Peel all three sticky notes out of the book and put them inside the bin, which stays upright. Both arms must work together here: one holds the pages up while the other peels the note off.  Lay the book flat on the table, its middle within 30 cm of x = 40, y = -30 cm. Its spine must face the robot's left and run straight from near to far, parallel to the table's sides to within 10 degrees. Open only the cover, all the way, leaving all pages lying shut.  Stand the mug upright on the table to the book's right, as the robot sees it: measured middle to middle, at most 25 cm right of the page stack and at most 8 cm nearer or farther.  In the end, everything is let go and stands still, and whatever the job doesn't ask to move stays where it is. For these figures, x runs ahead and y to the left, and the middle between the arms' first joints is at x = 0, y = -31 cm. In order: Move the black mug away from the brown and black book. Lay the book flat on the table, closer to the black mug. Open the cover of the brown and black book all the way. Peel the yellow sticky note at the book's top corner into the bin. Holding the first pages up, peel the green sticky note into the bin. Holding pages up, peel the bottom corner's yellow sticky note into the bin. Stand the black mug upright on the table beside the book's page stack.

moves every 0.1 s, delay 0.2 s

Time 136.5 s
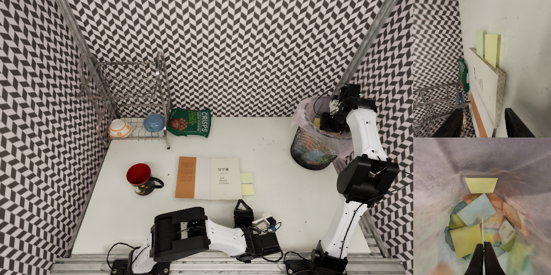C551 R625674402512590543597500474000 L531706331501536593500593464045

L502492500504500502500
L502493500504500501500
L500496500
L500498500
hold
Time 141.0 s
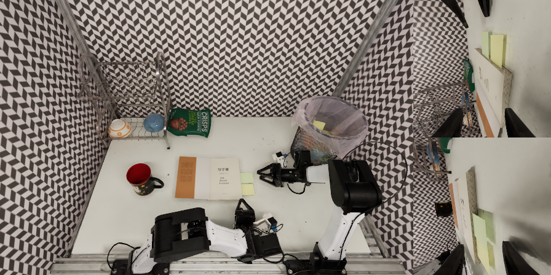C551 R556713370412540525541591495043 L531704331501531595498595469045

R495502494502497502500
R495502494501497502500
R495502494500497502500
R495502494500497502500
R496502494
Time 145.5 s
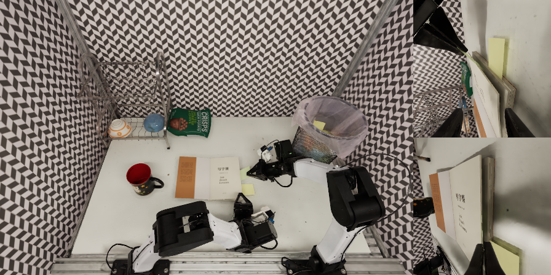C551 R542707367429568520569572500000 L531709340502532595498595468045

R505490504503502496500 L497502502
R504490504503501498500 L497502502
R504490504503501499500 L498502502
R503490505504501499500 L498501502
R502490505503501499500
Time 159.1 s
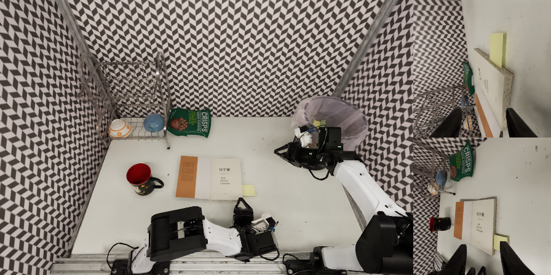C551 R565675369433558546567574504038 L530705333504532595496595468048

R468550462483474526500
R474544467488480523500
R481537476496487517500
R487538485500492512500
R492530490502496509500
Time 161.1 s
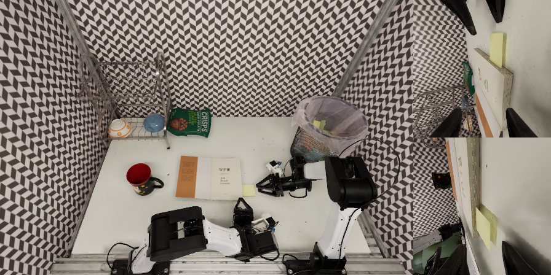C551 R552714354407536502536593500042 L530705333504532595496595468048

hold
R498500499499501500500
R496499498499502500500
R492500498
R489500500
R486500502500501497500
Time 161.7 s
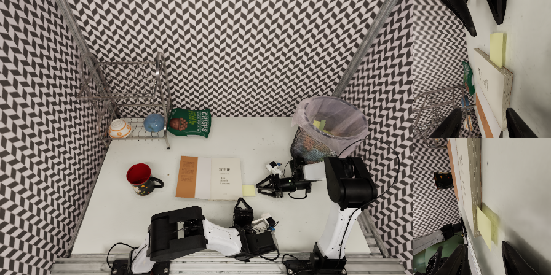C551 R551714353406534502534594498042 L530705333504532595496595468048

R486501504501501496500
R487499505501502496500
R489497506502502496500
R494495507502503496485
R498493508502503497485
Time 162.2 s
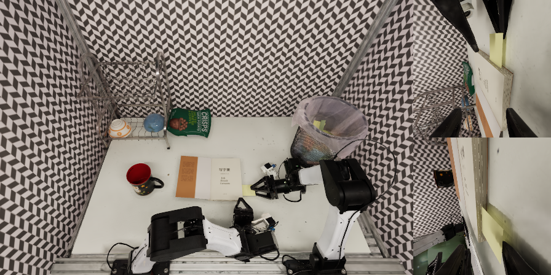C551 R545714352406534500534594497042 L530705333504532595496595468048

R501489508503502498478
R501484510505502500486
R501484510505501500486 L501505504
R501485510505501501493 L502510508
R501486510505501500490 L502513512
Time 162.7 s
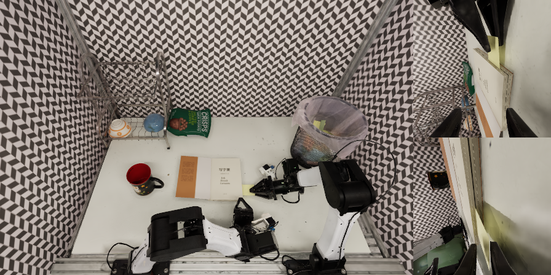C551 R544715351407537501537593494012 L530705333504532595496595468048

R501486510506501499495 L502516514
R500484510505501491500 L502515513
R499487509503501483500 L503512512
R497485507502501479500 L504509512
R496484505502501478500 L504509512
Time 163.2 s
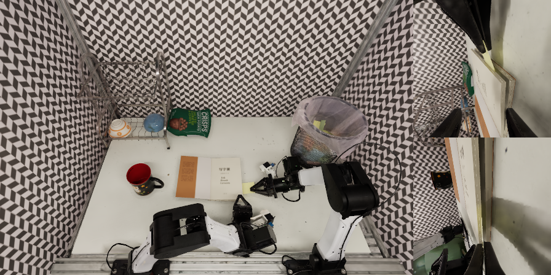C551 R544712352408540501540592496000 L530707337503531595497595469048

R496484503501501478500 L503509508
R496484503500501478500 L502509504
R498488503500502485500 L502509502
R500492502500502492500 L502509501
R502495502500502497500 L501509501
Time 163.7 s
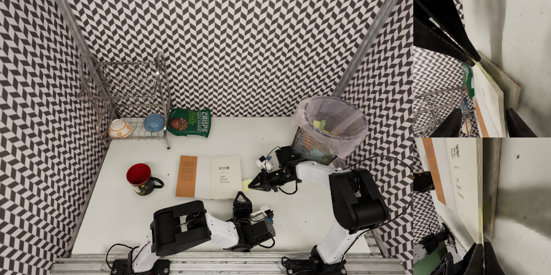C551 R542707353423564501564577499000 L531707340504531595498595469048

R501495503 L501509501
R499492504 L500508501
R498492504 L500505501
R498492504
R498492504
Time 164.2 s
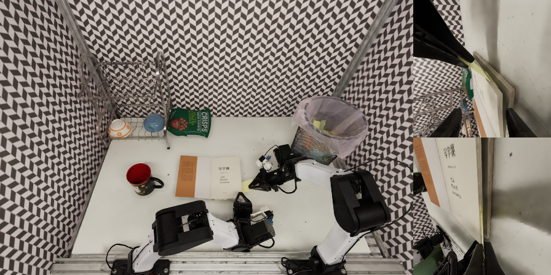C551 R542708352427569501569573496000 L531709340504532595496595468048

R498493504
R498495504
R498498502
hold
hold
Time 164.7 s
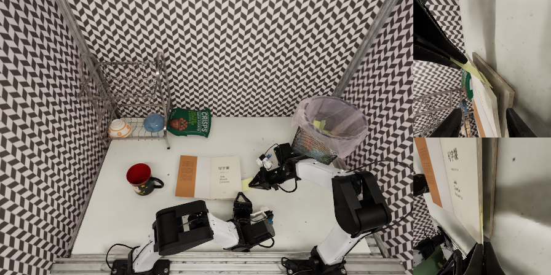C551 R542706353427568502568573497000 L531710340504532595496595468048

hold
R499498500
R499497500
R499495500
R499494500
R499494500 L499500504
R499496499 L499500509
R499497498 L500500513
R500498498 L502499514
R500498498 L504498512
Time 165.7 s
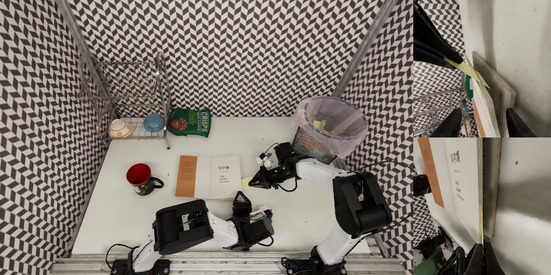C551 R542705354427568503568573498000 L531710342504532595496595468048

R500499498 L504497511
L505493508
L505489506
L500482503500495485494
L495474502500489470494
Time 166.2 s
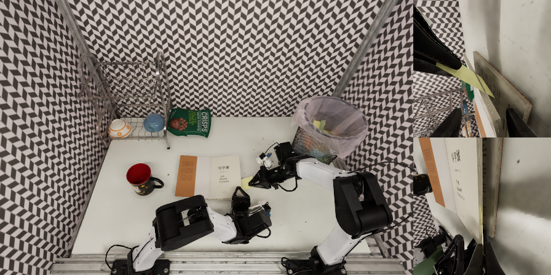C551 R542704353426568502568574498000 L530710347503532595495595468048

L488464502499484458488
L483455503499482451492
L476455502499480450490
R501502501 L471460501499478451494
R501502501 L469470500499476455494
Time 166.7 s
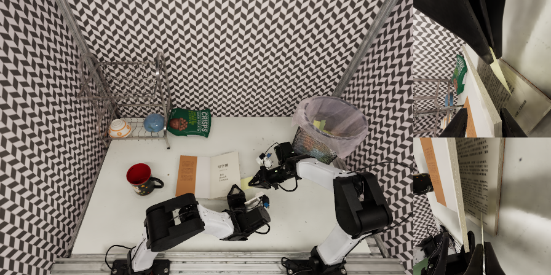C551 R542704353426567502567574497000 L527703348501534594531589467034

R501502501 L467477499499474459500
R501502500 L467480499500474463500
L467477500501473465500
L479479500502480471492
L490483500503486477492
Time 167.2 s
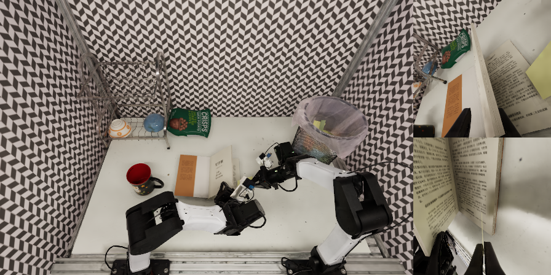C551 R542704353426567502567574497000 L517696348492539592576562481027

R501502501 L497488499503492485490
L500489500503495490493
L501489500502497494483
L501489500502498496487
L502492500501499495494
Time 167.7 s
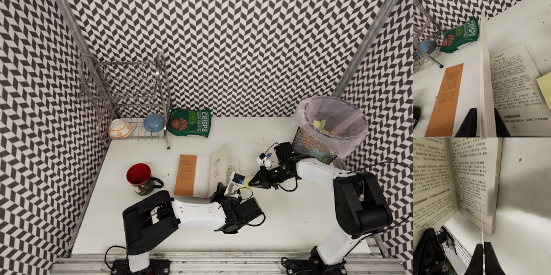C551 R542704353426567502567574498000 L513695348486540591589545493011

L503494500500500494494
L503494500500500494494
L503494500500500494494
L503494500500500494494
L503494500500500494494
L503494500500500495494
L503494499500500495494
L503495499501500497494
L502496499
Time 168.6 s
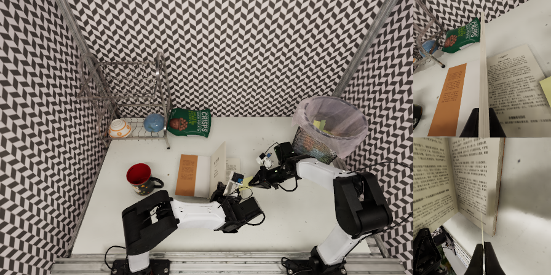C551 R542704353426568502568574498000 L512694349486540591590543495007

L500497500
L500497500
L500497500
L499497500
L499497501
L499497501
L499497501
L499497500
L499497500
L499497501
R503492499 L499498501
R506484500 L499498501
R510471499 L499498500
R515461500 L499498500
R518449499509505499500 L499498500
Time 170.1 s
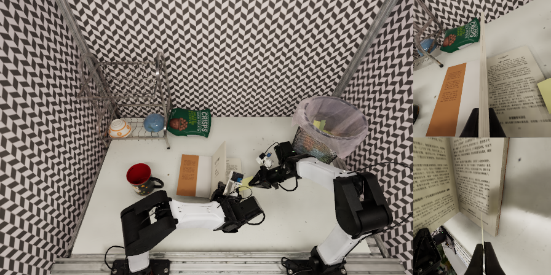C551 R543702354427568501568573498000 L513693348487540591591541495007

R519443496517509497500 L499498501
R518440494525514495500 L499499501500500501514
R519444496529519493500 L499499501500500501514
R521449504531522492500 L500499500500500501511
R522449512533524492500
